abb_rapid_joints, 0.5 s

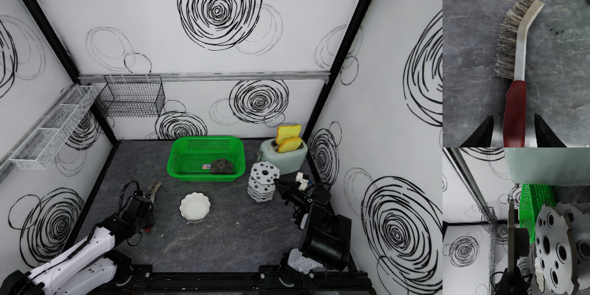R joints -29 84 16 63 -71 87, 314 -292 162, 74 68 -4, -4 -1 -100, 6. L joints -26 49 20 -32 -20 -30, 210 266 51, 56 10 -82, 17 -99 0, 47. Camera -148 -69 882, 67 1 -74, 0 -100 -1
T_ROB_R: MoveAbsJ [-28.8,84.0,16.2,63.1,-70.8,86.8], vmax, fine, tool0;
T_ROB_R: g_MoveTo 5.8;
T_ROB_L: MoveAbsJ [-26.3,49.2,20.4,-31.8,-19.7,-30.3], vmax, fine, tool0;
T_ROB_L: g_MoveTo 47.2;

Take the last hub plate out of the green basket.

T_ROB_R: MoveAbsJ [-28.8,84.0,15.8,63.1,-70.8,87.1], vmax, fine, tool0;
T_ROB_R: g_MoveTo 0.0;
T_ROB_L: MoveAbsJ [-31.9,76.9,53.1,-37.5,-13.0,-22.9], vmax, fine, tool0;
T_ROB_L: g_MoveTo 63.4;
